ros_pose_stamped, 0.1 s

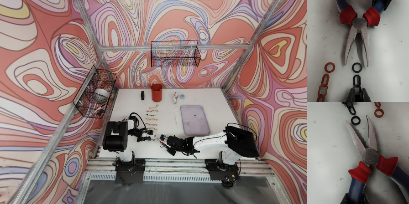R 122 52 19, 29 50 -82, 87 -49 1, 16. L 180 179 14, -11 -69 -71, -99 16 0, 9. Camera -154 115 880, 63 3 -78, 0 -100 -4
right_pose: {position: {x: 0.1215, y: 0.0520, z: 0.0186}, orientation: {x: -0.822, y: -0.482, z: -0.264, w: 0.148}}
right_gripper: {position: 0.0161}
left_pose: {position: {x: 0.1799, y: 0.1790, z: 0.0139}, orientation: {x: 0.601, y: -0.703, z: 0.246, w: 0.290}}
left_gripper: {position: 0.0086}

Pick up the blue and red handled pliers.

right_pose: {position: {x: 0.1230, y: 0.0559, z: 0.0646}, orientation: {x: -0.816, y: -0.471, z: -0.288, w: 0.171}}
right_gripper: {position: 0.0014}
left_gripper: {position: 0.0058}
